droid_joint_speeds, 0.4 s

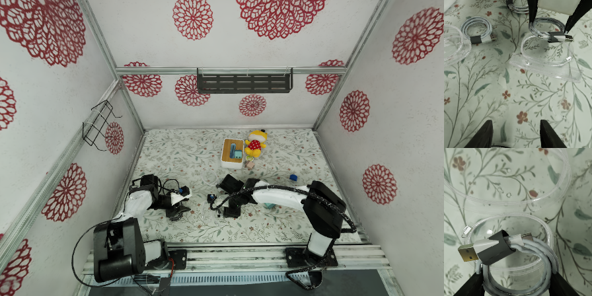R joints 56 104 67 -35 -11 -26, 190 38 51, 3 36 -93, 100 -10 0, 56. L joints 10 74 35 -48 47 83, 203 216 82, 18 -72 -67, -97 -25 1, 44. Camera -134 62 879, 64 -1 -77, -2 -100 0

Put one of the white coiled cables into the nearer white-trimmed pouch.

[0.03, 0.05, -0.03, 0.11, 0.02, 0.04, 0.44, 0.00, 0.00, 0.00, 0.00, 0.00, 0.00, 0.52]
